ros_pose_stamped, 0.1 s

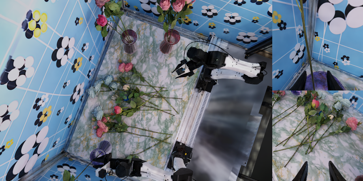R 242 -193 235, 49 58 -65, 77 -64 1, 35. L 496 450 260, 93 35 -12, 37 -92 14, 35. Camera 405 40 1210, 2 -6 -100, -93 -36 0
right_pose: {position: {x: 0.2421, y: -0.1930, z: 0.2348}, orientation: {x: -0.822, y: -0.386, z: -0.381, w: 0.173}}
right_gripper: {position: 0.0354}
left_pose: {position: {x: 0.4959, y: 0.4503, z: 0.2602}, orientation: {x: -0.724, y: -0.186, z: -0.661, w: 0.073}}
left_gripper: {position: 0.0351}

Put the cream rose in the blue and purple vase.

right_pose: {position: {x: 0.2419, y: -0.1927, z: 0.2348}, orientation: {x: -0.822, y: -0.386, z: -0.381, w: 0.174}}
right_gripper: {position: 0.0357}
left_pose: {position: {x: 0.4601, y: 0.4355, z: 0.2869}, orientation: {x: -0.712, y: -0.182, z: -0.674, w: 0.074}}
left_gripper: {position: 0.0359}
